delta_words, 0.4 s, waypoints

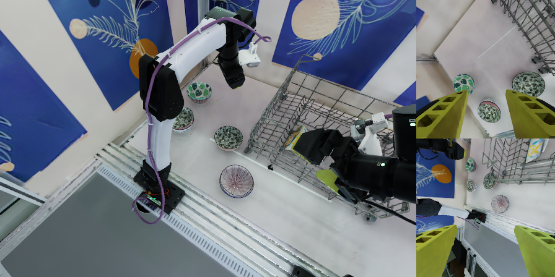R 207 350 189, -40 71 58, 71 64 -30, 90. L 89 458 600, 18 93 33, 35 25 -90, 57. Camera 708, 0 82 58, 100 0 0

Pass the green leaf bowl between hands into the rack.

R right 0 open 1 L left 64 down 25 away 46 tipaway 5 cw 3 tipleft 10 close 6
